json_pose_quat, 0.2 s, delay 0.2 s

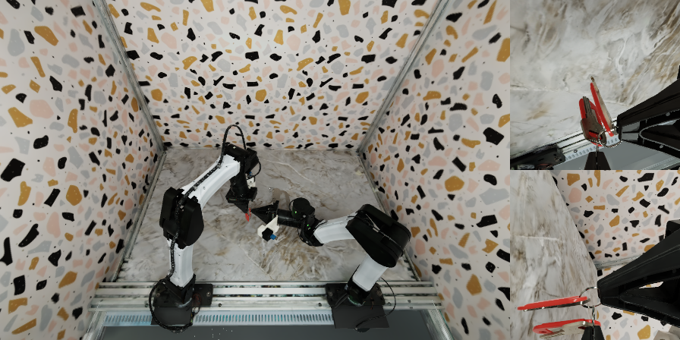R 257 55 153, 28 95 -11, 31 2 95, 2. L 253 90 171, -27 -18 -95, -25 -94 25, 2. Camera -144 77 874, 64 -3 -76, -1 -100 3
{"right": {"position": [0.257, 0.055, 0.153], "rotation": [0.004, -0.214, -0.713, -0.667], "gripper": 0.002}, "left": {"position": [0.253, 0.090, 0.171], "rotation": [0.108, 0.976, -0.141, -0.122], "gripper": 0.002}}

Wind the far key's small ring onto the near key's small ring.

{"right": {"position": [0.256, 0.055, 0.139], "rotation": [0.060, -0.285, -0.736, -0.611], "gripper": 0.000}, "left": {"position": [0.253, 0.089, 0.172], "rotation": [0.110, 0.976, -0.141, -0.121], "gripper": 0.000}}
